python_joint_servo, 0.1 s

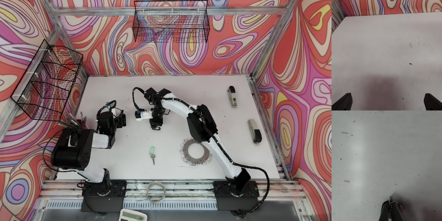R joints 44 147 129 -65 -20 -47, 331 95 25, -18 31 -93, 98 6 -17, 3. L joints -4 89 20 42 -11 1, 373 309 77, 88 13 -45, 10 -99 -10, 89. Camera -184 -1 937, 56 2 -83, 1 -100 -2
right.servo_j([0.764, 2.568, 2.251, -1.141, -0.355, -0.819])
right.gripper.move(0.003)
left.servo_j([-0.065, 1.550, 0.352, 0.739, -0.190, 0.026])
left.gripper.move(0.089)

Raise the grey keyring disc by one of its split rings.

right.servo_j([0.745, 2.469, 2.183, -1.123, -0.416, -0.815])
right.gripper.move(0.000)
